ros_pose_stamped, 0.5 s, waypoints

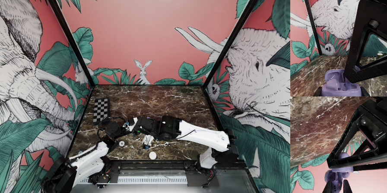R 179 26 277, 64 19 -75, 14 93 35, 13. L 197 51 245, 34 -94 8, -92 -35 -16, 49. Camera -126 53 887, 63 -1 -77, 0 -100 0
right_pose: {position: {x: 0.1794, y: 0.0262, z: 0.2767}, orientation: {x: 0.128, y: 0.926, z: 0.145, w: 0.323}}
right_gripper: {position: 0.0134}
left_pose: {position: {x: 0.1974, y: 0.0507, z: 0.2450}, orientation: {x: 0.522, y: -0.430, z: 0.635, w: 0.374}}
left_gripper: {position: 0.0490}

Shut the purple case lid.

right_pose: {position: {x: 0.1785, y: 0.0254, z: 0.2802}, orientation: {x: 0.131, y: 0.922, z: 0.158, w: 0.330}}
right_gripper: {position: 0.0104}
left_pose: {position: {x: 0.1964, y: 0.0505, z: 0.2478}, orientation: {x: 0.520, y: -0.427, z: 0.639, w: 0.372}}
left_gripper: {position: 0.0382}
